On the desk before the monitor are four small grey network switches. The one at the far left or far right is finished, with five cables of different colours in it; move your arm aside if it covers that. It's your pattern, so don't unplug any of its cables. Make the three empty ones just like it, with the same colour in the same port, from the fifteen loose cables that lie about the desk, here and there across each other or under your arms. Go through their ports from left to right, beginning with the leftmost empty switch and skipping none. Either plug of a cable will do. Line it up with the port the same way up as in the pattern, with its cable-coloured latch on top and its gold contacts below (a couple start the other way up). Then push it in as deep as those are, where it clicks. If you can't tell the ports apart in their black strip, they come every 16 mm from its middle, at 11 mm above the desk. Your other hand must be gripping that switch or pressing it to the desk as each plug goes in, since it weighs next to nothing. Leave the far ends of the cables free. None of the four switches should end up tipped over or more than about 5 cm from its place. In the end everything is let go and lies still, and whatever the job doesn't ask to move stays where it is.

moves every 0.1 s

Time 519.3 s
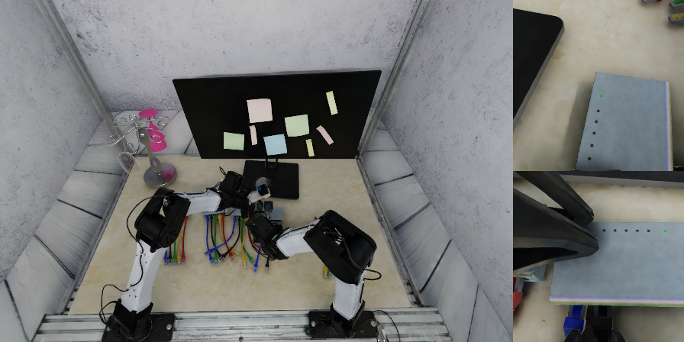C548 R508715375499567574600502500017 L507710390578560517519503402014

R507491491498500498500 L499484498497500503500
R507479489497500497500 L500463500497500503500
R516471488497496497500 L500464500498500502500
R525467487498493497500 L499466501
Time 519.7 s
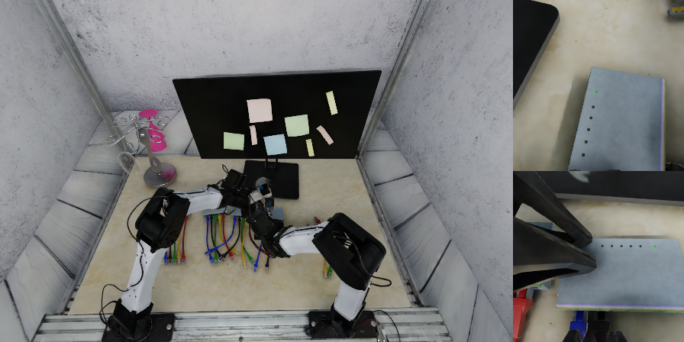C548 R509708376497565576600504501018 L506710389574566514520499402014

R537478484497489496500 L500466504502501497500
R546495478494487493500 L501466505503501496500
R546508475492484492507 L501465505504501496500
R542510476493483493507 L502467506505501495500
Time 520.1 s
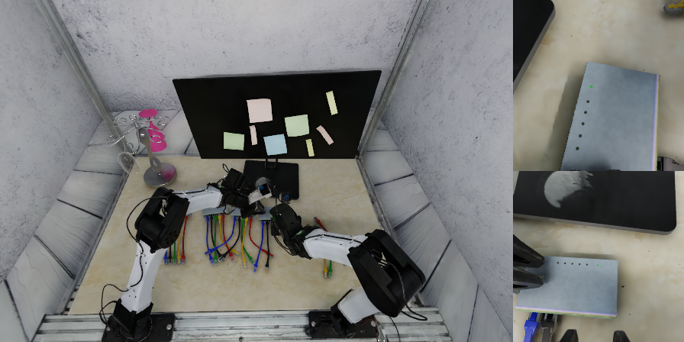C548 R524701375493564576600503507022 L506709388573568512520497402014

R539510477494481494507 L503468507506501495500
R536510477495480496500 L505473508506501495500
R533511478496480497500 L504484506504501496500
R530512478496479497500 L502495503502501497500
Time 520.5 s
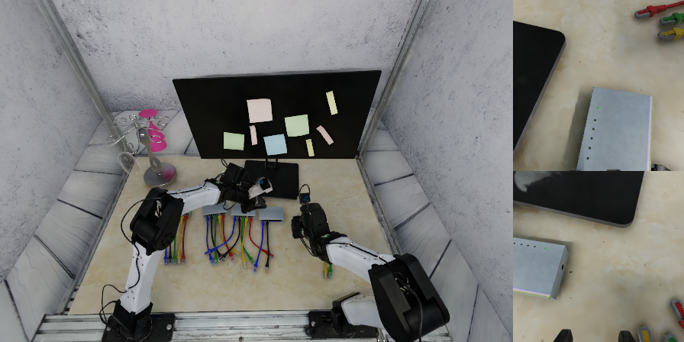C548 R538701374489565575599500515027 L507701390575565515519501402014

R528515478496478498500 L496509504
R525516477496477499500 L490518507500501499500
R511517477496480500500 L489519506
R504518477496480500500 L492521502
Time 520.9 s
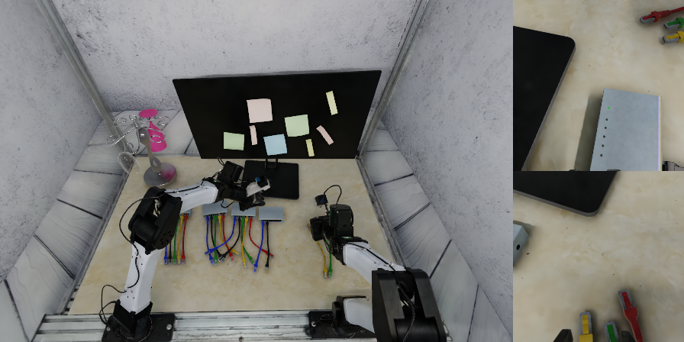C548 R553702373483565574597497525027 L506699392577562517519503402014

R500519477495481501500 L496523498497501502500
R505520478495484501500 L499523495497501502500
R501521479494487502500 L499523495496501502500
R495522479494487502500 L498524495496500502500
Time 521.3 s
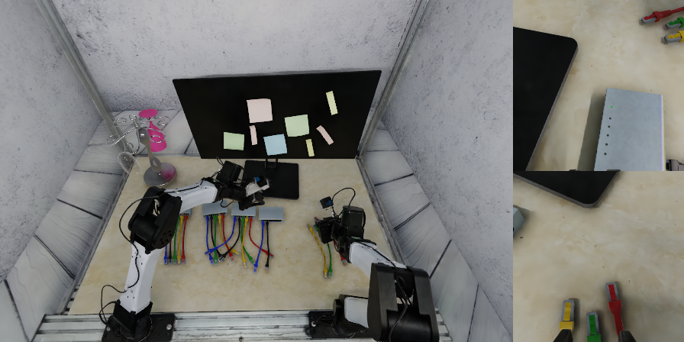C548 R557704372476565572593495536027 L505700393577561516518504402014

R493522479494488503500 L498523495496500502500
R495521480494490503500 L498518496497500502500
R494519481494491503500 L500508498
R493517482495492503500
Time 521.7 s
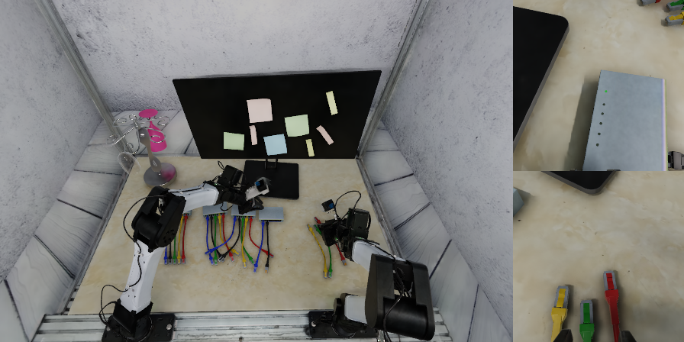C548 R560707371473566570591495540027 L504706391576563514518500402014

R493516483495492504500 L500497501
R494516483495492504500 L500498501
R492514483495493504500 L500498500
R489511485496494504500 L500498500
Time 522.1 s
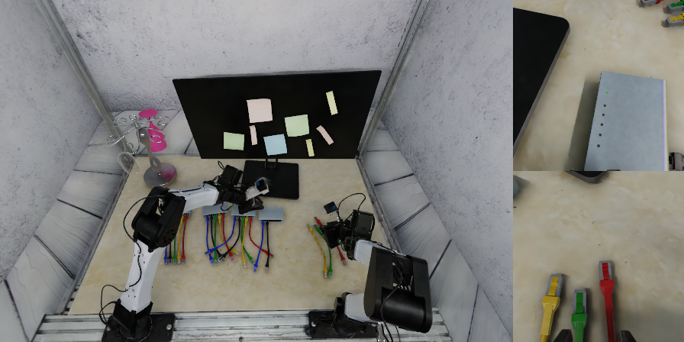C548 R562709370471567569590494544027 L504706392576563514518501402014

R487509486496495504500
R487509486496496504500 L499498500
R487510485495496505500
R487510484495496505500
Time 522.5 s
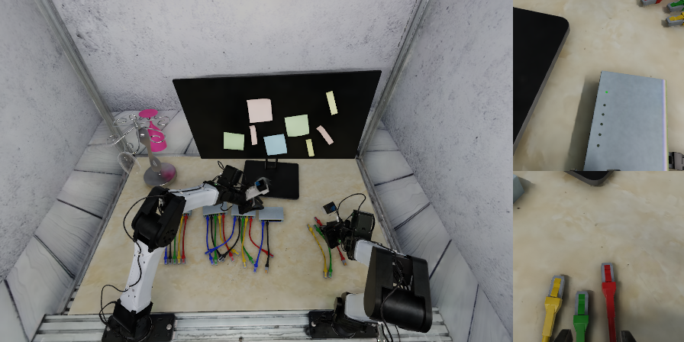C548 R561709369469566569589495545027 L504706391576563514518501402014

R489509486495497504500 L500498500
R492507489495498503500 L500498500
R495503493497499502500 L500497501
R498501496 L500498501
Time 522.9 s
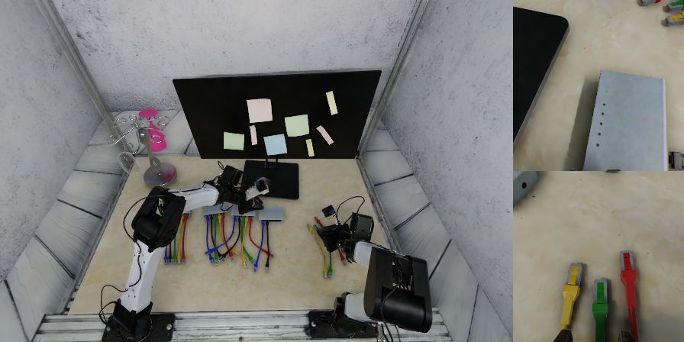C548 R559711366466568565588499547027 L504706391576563514518501402014

R499500498 L500497501
L500497501
L500498500
L500498500
R501505502 L500498500
R501510503500501499500 L500498501
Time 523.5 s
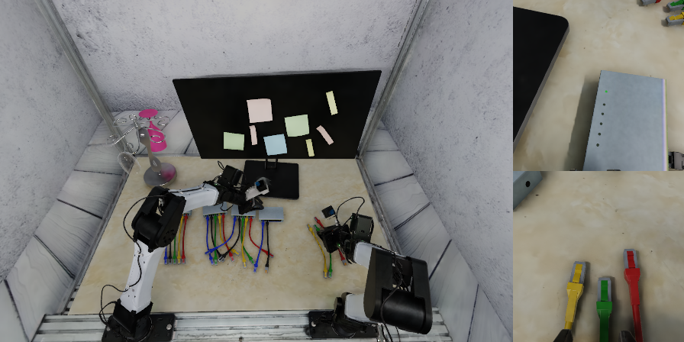C548 R559712366465568565588500547027 L504706391576563514518501402014

R502513504 L500498501
R502513505501502499500 L500498501
R503508506 L500498500
R503506508502502499500 L500498500
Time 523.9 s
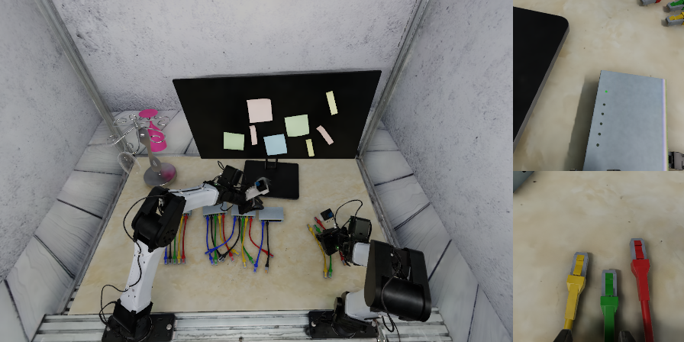C548 R558716365465568564588501547027 L504706391576563514518501402014

R504506509502502499500 L500498500
R504508508 L500498500
R504509507 L500498500
R503506506 L500498501
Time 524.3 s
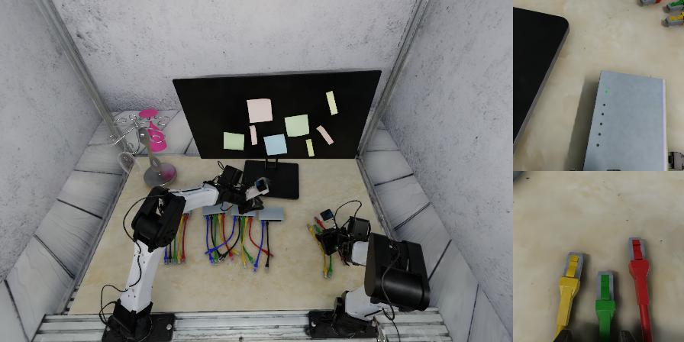C548 R558718366465568564588501547027 L504706391576563514518501402014

R503503506
R503501505
R503502504
R503502503
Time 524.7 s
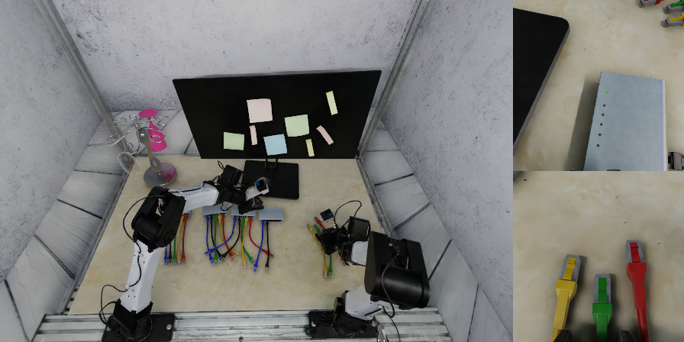C548 R559718367465567565588500547027 L504705391576563514518501402014

R503503503
R502502503
R502501502
R502501501
